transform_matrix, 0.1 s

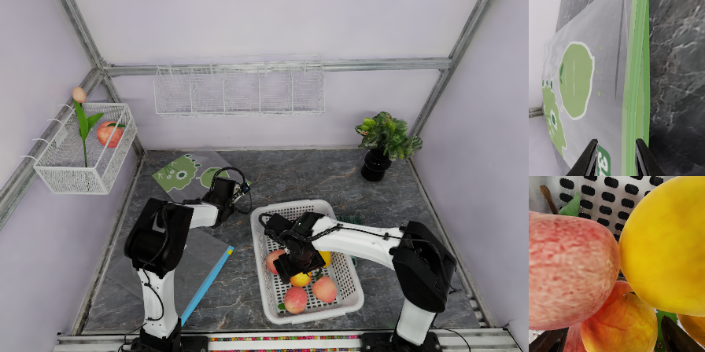R 190 -44 59, -1 0 -100, 40 -92 0, 85. L 470 216 33, 71 19 -68, -54 -47 -69, 30. Camera -125 53 875, 64 -1 -77, -2 -100 -1
right matrix: 0.916 0.401 -0.009 0.190 0.401 -0.916 -0.003 -0.044 -0.010 -0.001 -1.000 0.059; gripper: 0.085
left matrix: 0.457 -0.542 0.706 0.470 -0.859 -0.474 0.192 0.216 0.230 -0.694 -0.682 0.033; gripper: 0.030

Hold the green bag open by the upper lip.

right matrix: 0.916 0.401 -0.009 0.190 0.401 -0.916 -0.005 -0.047 -0.010 0.001 -1.000 0.055; gripper: 0.086
left matrix: 0.447 -0.541 0.712 0.472 -0.864 -0.467 0.187 0.214 0.232 -0.699 -0.677 0.033
